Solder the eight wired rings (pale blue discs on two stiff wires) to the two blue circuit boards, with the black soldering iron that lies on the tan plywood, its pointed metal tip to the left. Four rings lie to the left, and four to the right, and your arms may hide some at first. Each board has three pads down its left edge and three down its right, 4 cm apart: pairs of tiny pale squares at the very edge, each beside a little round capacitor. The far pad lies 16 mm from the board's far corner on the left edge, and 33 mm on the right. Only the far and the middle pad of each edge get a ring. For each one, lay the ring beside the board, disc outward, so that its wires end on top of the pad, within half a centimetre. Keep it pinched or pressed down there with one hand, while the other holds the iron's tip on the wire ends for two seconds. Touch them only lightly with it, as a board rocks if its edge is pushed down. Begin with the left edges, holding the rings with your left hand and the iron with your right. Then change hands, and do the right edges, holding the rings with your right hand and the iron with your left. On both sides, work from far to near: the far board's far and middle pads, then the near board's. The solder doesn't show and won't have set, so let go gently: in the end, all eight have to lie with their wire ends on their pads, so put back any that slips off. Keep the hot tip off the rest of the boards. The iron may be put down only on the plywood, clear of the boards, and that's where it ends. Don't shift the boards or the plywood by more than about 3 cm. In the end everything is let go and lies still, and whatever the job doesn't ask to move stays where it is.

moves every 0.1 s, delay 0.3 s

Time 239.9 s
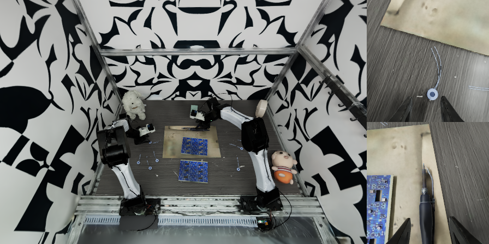C553 R524713398439579507511499599051 L447719377555581520531502405035

R495510493496498501500 L504505493497501498500
R495508493497498501500 L504505493497501498500
R495506493497498502500 L504505493496501498500
R495506493497498502500 L504505492496501498500
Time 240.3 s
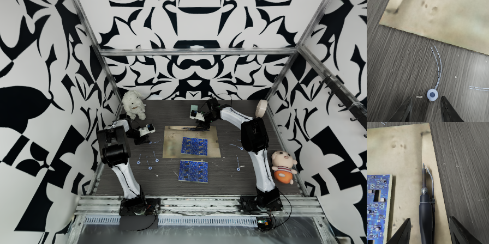C553 R524714398439579507511499599051 L447720377555581520531502405035

R496506493497498501500 L504505492496501498500
R496505493497498501500 L504503493497501498500
R497505494497498501500 L504501494497501499500
R499503496 L503500497
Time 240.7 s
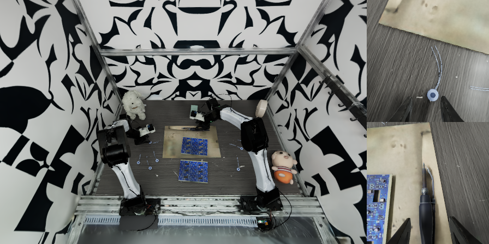C553 R524715398439579507510499599051 L447720377555581519531502405035

R500501498 L502500498
hold
hold
R501499501 L499499502
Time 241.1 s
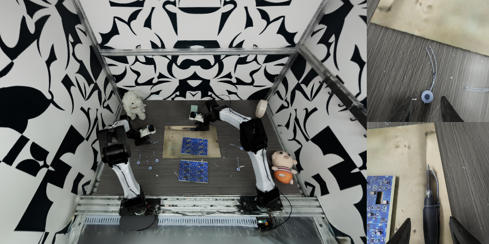C553 R523716397438578504508501600051 L448721375556581516530499405035

R501498501 L499499502
R501498502 L499499502
R500498502 L499499502
R500498502 L499499502
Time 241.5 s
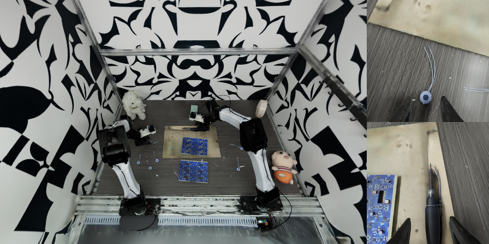C553 R523716396438578503508503600051 L448721375556581516530498405035

R500498503 L500499502
R500498503 L500498502
R500498502 L500498502
L499498502
L499498502
L500499501
hold
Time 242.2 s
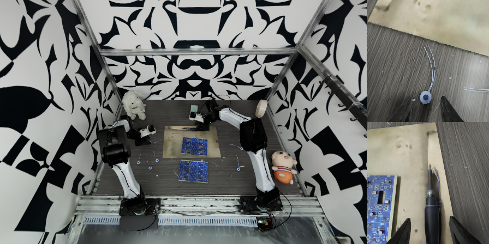C553 R523716396438578503508502600051 L448721375556581516530498405035

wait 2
R500502501 L500502500
R500503501 L500503499
R500508501 L501507499
R499512502 L501511499
R499514502501500500500 L501512499
R499515501 L501512499
R500515500 L501511498
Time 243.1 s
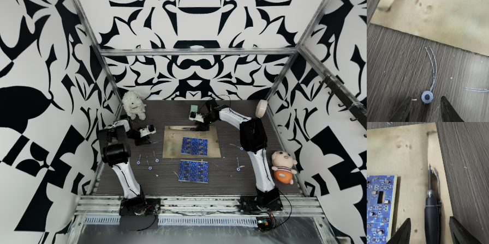C553 R523716396438578503508502600051 L448721375556581516530499404035

R500515500 L501510498
R501516499500500499500 L502510498
R501516499 L502509498
R501515499 L502508498
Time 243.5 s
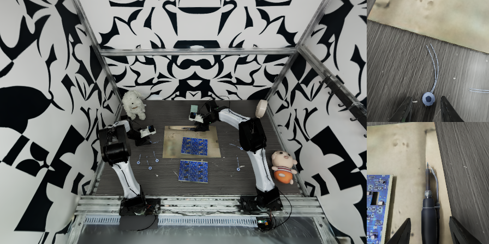C553 R522718397437578504508501600051 L448723375556581516530499404035

R501512499 L502506497
R501511498 L502506497
R501509498500500499474 L502506497
R501508498500500499474 L502505497
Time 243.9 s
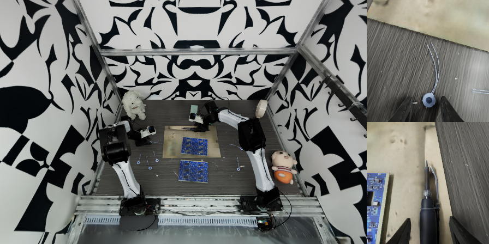C553 R522721398437578504508501600051 L448724376556581517530499404035

R501508497500500499485 L502505497
R502508498 L501503499
R502507499
R501503500
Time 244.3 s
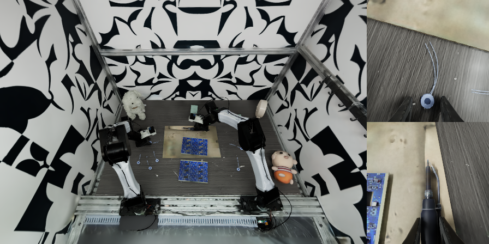C553 R522721397437578504508501600026 L448725375556581516529499404035

R500502501501500499474
R500502500500500499474
R501501500500500499478
R500501500500500499478
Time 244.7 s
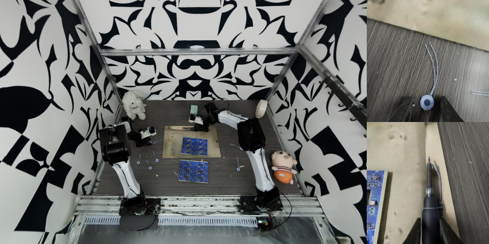C553 R522723397437578504508501600024 L449725375556581517529500404035

R500501500500500499478
R500501500
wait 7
L500500499500500500495
L500500499500500500495
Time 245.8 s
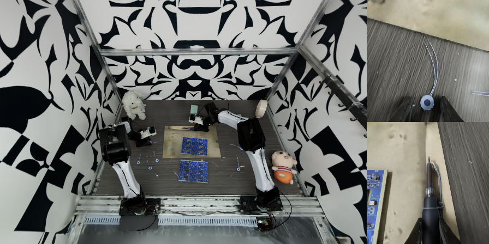C553 R522723397438578505507500600023 L449725375556581517530499404035

L500500499500500500494
L499501499499500500494
L499500499499500500494
L499500499499500501494
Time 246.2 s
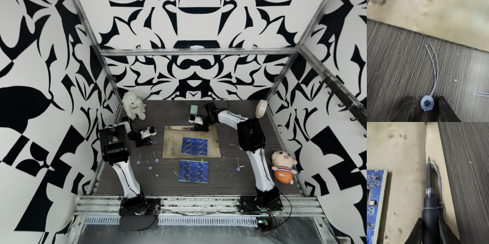C553 R522723397438578505508500600023 L449725375556581517530500404030

L499500499499500501494
L498500499499500501494
L499500498499500501494
L499500499499500501494
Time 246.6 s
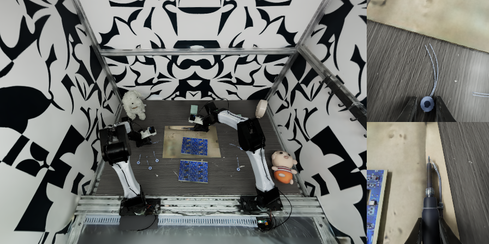C553 R522723397438578505508500600023 L449725375557580517530500404022

L499500499499500501494
L499500498499500501494
L499500499499500501495
L499500499499500501507
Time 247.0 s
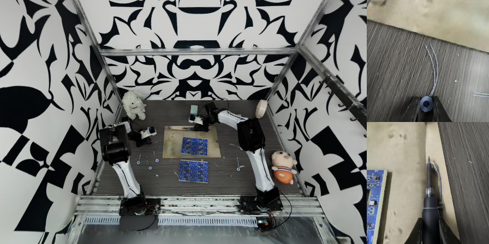C553 R522723397438578505508500600023 L449725375557580517530500404016

hold
hold
hold
hold
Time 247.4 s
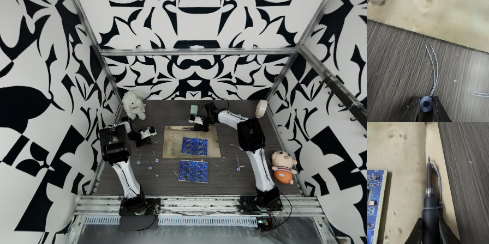C553 R522723397438578505508500600023 L449725375557581517530499404016

hold
R501493500 L499495501
R500486500 L499490501
R500469499 L500479501
R501452499 L500469502
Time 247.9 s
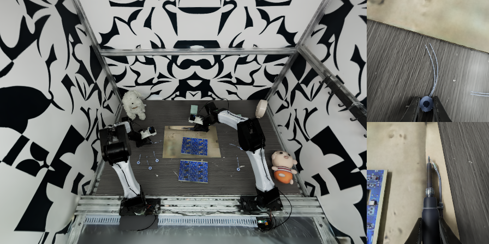C553 R522723397438578505508500600023 L449725375557581516530498404016

R500453500 L500470504504500499500
R498458500502499503490 L501472508506500498500
R499467498502499503490 L502475510508500498500
R499470499503499503490 L501477512509500498500
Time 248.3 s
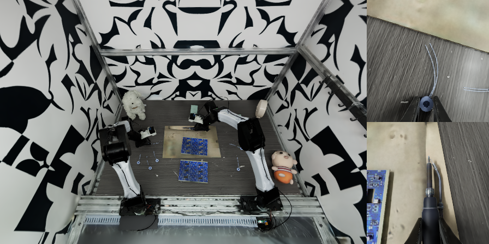C553 R523720397440580503508502600023 L448724373555583511530493405016

R497469501504499504490 L501477513509500498500
R497468502505499504490 L501477513509500498500
R496468503505499505490 L502479512509500498500
R496470503505499505490 L503485509507500498500
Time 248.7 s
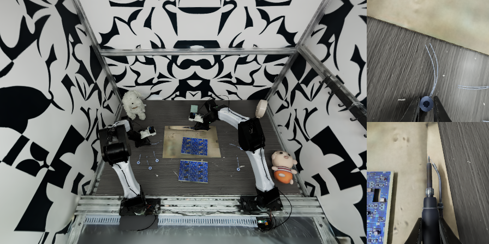C553 R523719396441581501508504600023 L448723372555583510530492405016

R496475500503501503490 L508492507504502497500
R497485496500503501490 L511499507502505498500
R498494487494509498490 L523500510501512498500
R498500478490514495490 L534501512500518497500
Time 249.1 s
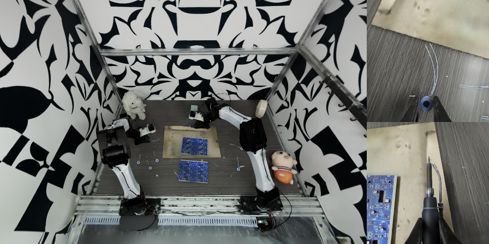C553 R523711397439579505508500600023 L449717374555582516530498405016

R498504471487519493490 L543505511498522497500
R499504472486522491490 L545511507495523496500
R501505481489519492490 L534513500494519497500
R503505483489521492490 L533512500494519497500
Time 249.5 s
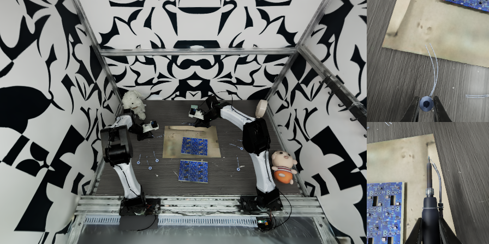C553 R522707393440580506514504599023 L455713380557581514519504402016

R507508480488522490490 L535511500494520497500
R507511480488519490490 L529511500494517498500
R505509477488520490490 L534512499493519498500
R506508476487522490490 L536512497492521498500
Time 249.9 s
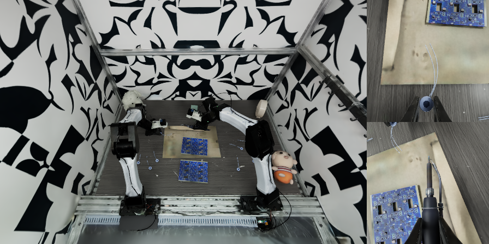C553 R520703386445583508530511595023 L467713385560580502498505400016

R507510479488519490490 L529513497492518498500
R507508477487521490490 L525516493492516498500
R507508474487523489490 L521518489490514499500
R507505470485526488490 L513521491491510499500
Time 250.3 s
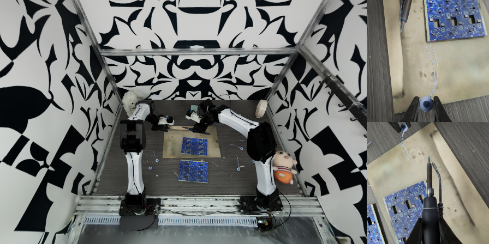C553 R519701380452588507546518587023 L478711391560579492478507403016

R507503467485527487490 L507525491491507500500
R508504468484527487490 L502528486491504500500
R509504472486526487490 L501528489492503500500
R508504482490522489490 L501525491493502500500
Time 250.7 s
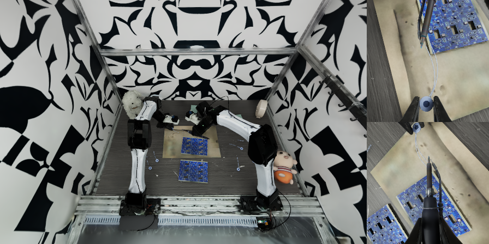C553 R517699372460591505562523574023 L485712393560579484466507406016

R507505486492519490490 L501528491493501500500
R505505488494516492490 L501530491493501500500
R505506492496512493490 L501529491494501500500
R504510494498508494490 L501528492494501500500
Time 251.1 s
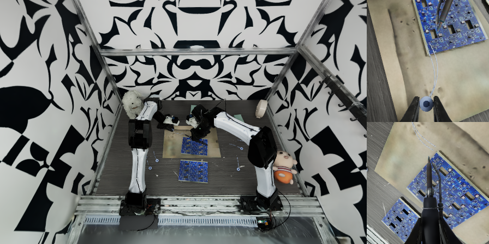C553 R517698364469595500578526557023 L485713392559578482464505407016

R503512497499506495490 L501527493494501500500
R503512499500504496490 L501525493494501500500
R503514498500503496490 L501524493494501500500
R502517498500502496490 L501524493494501500500
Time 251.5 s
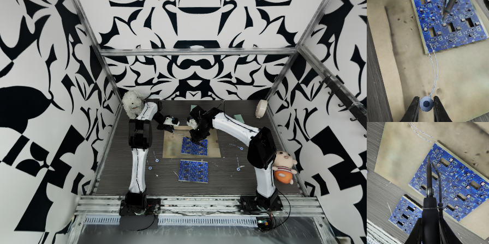C553 R517698361472596497584526548023 L485715391559578481464504407016

R502517498500502496490 L501523492494501500500
R502517499501502496490 L501523492494501500500
R502517500501502496490 L501520493495501500500
R503516500501502496490 L500513495497501500500
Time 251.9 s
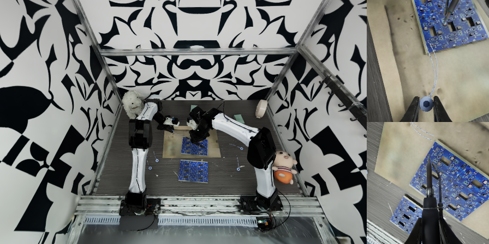C553 R516699360472596497584526547023 L485716391559578481464504407016

R503514501501502496490 L500504498
R504514501501502496490
R504514501501502496490 L500498500
R504514500501502496490 L500498500
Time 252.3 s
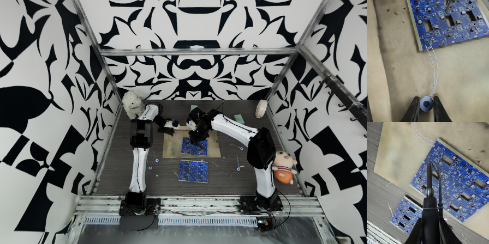C553 R516699359472596497584526547023 L485722389559577476464499407016

R504511500500501497490 L500498500
R502507501 L500497501
R501504502 L500497500
R501504501 L500497500
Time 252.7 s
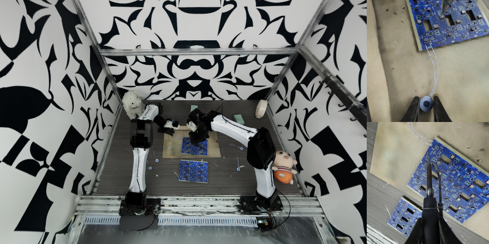C553 R516701359474596498585524546023 L486722389559577476463499407016

R501504500 L500497500
R501504500 L500498500
R501503500 L500498500
R501503500 L500498500
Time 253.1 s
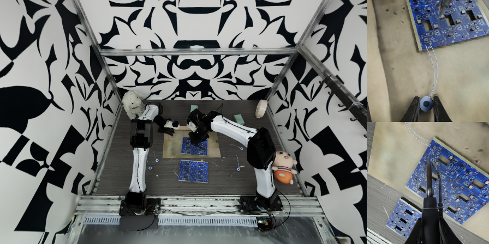C553 R516702360474597499586523546023 L486722389559577476463499407016

R501503500 L500497501
R501503499 L500497501
R501503499 L500497501
R501503499 L500497501
R501503499 L500498501
R501503499 L500497501
R501503499 L500497501
R501503499 L500498501
R501502499 L500498501
L500498501
L500498501
L500498501
L500498501
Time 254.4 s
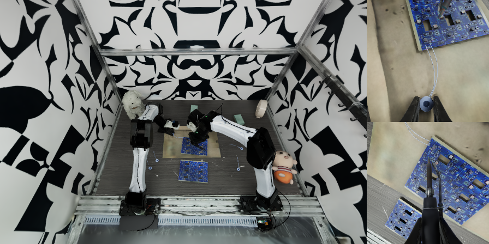C553 R516703359475597498586523546023 L486722389559577476463499407016

L500498501
R499500502
R498500503
R494500508 L500501500
R489497513 L500503500
R487493516 L500504500
R488492515503500502490 L500505500
R493497509 L500504500
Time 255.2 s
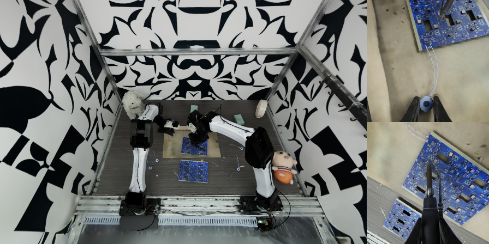C553 R516705360476597497586523545023 L486722389559577476463500407016

R495501506 L500505499
R496501505 L500504499
R496503505 L500505499
R496505505 L500504499
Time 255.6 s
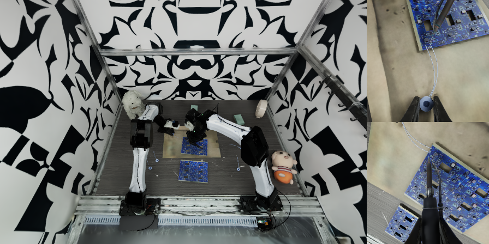C553 R514705362476597497586523545023 L486722389559577476463500407016

R496507504 L500503499
R497506504
R497505504
R496504504
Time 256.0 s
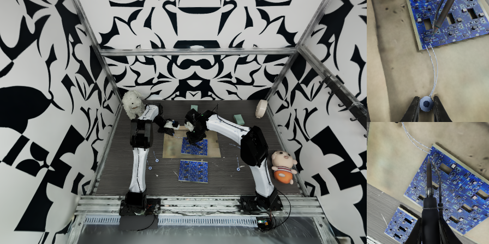C553 R513706363476597497586523545023 L486723389559577477463500407016

R496503504
R496501504
R496500504
R497500504
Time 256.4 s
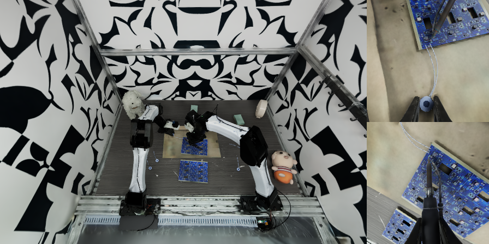C553 R514708363476597497586523545023 L486723389559577477463500407016

R497500504
R497500504
R497500503
R498500502
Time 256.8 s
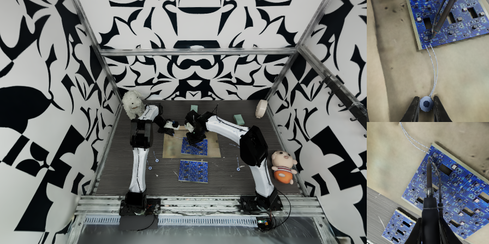C553 R513709363476597497586523546023 L486723389559577477463500407016

hold
hold
hold
hold
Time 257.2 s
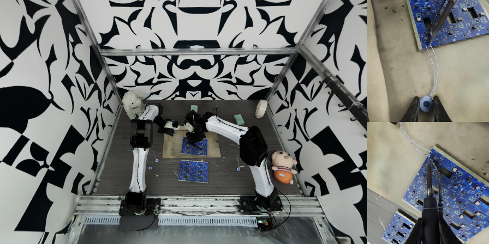C553 R513709363475597498586523546023 L486723389559577477463500407016

hold
R500501500
R500502500
R500504501
R500504500
R500505500
R500504500
R500503500
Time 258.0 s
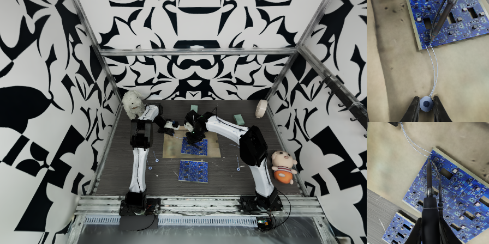C553 R512709364474597499586523546023 L486723389559577477463500407016

R500502500
R501502500
R501502500
hold
R500502500
hold
hold
hold
hold
R500501499
R501500499
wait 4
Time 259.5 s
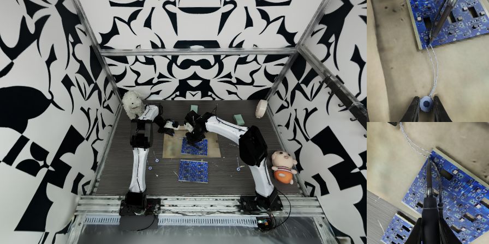C553 R512710364474597499586523546023 L486724389559577477463500407017

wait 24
R499495500
R499490501
R500480501
R499470501
R498472502
R496478504 L498502502
R497486504 L498502502
R496489504 L498502502
R494488506503500503490 L498502502
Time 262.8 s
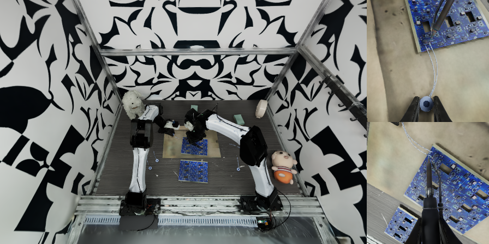C553 R513706363477597497586522546023 L486723389560576476463499407017

R494488507503500503490 L498502502
R494489506503500503490 L498502502501500501514
R495492505502500502490 L499501502501500501513
R498496502 L499501502501500501508
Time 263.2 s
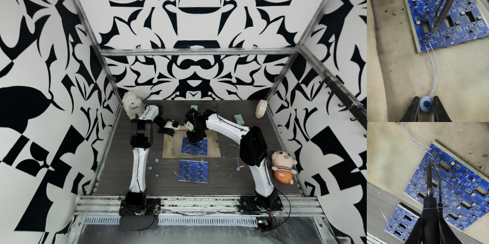C553 R514705362477597496586522545023 L486723389560576476463499407017

R498497502 L499501501
hold
hold
R501501497
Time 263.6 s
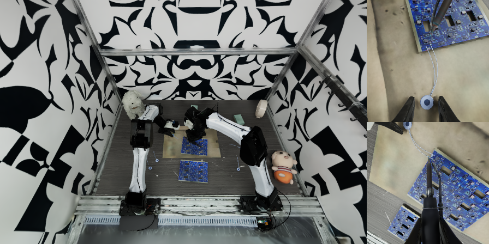C553 R513702364475597498586523546023 L486723389560576476463500407029

R503501493
R506500485501500500490 L500497500
R510498476 L500495500
R511493472502501501490 L500487500
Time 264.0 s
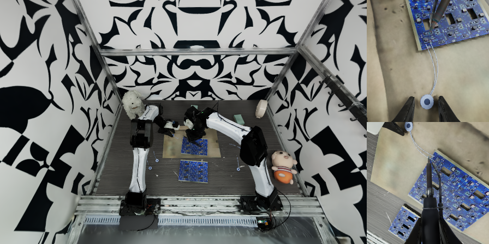C553 R512702364475597498586523546023 L486724389560577476463500407029

R506487473505501503490 L500479500
R500491478505501503490 L500471499500499500500
R499497484504501503490 L500466499500497500500
R496504491503501502490 L498471494500492500500
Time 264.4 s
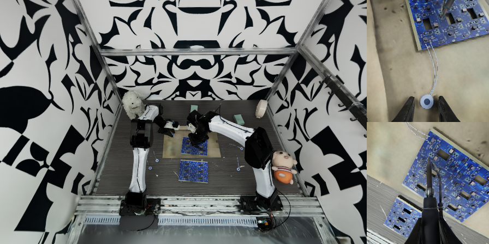C553 R517704357478597496587522545023 L486723389559577476463499407029

R497508495 L496478491499486501500
R496507496 L494489486498479500505
R495506496 L493496490500474500505
R496505496 L492500495502471500500
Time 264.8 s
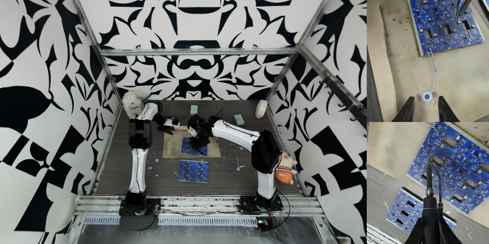C553 R517703352476597498587522545023 L486716388560577479466500406029

R497503496 L492499501504470499500
R498502497 L492498505505469499500
R499501498 L492498506505469499500
R499500498 L491498505505468499500
